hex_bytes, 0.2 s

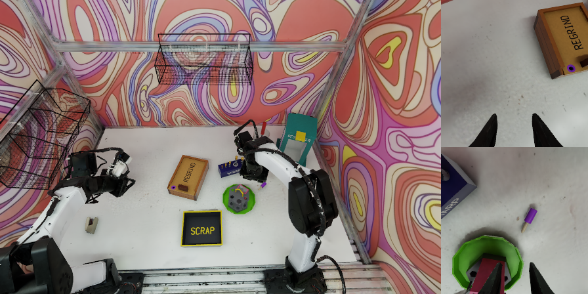R 142 772 474, 16 97 16, 93 -10 -35, 31. L -349 730 441, 33 75 58, 87 0 -49, 35. Camera 874, 0 77 64, 100 0 0

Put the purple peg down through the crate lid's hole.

8208A790979880291EA538008008008008008009C0
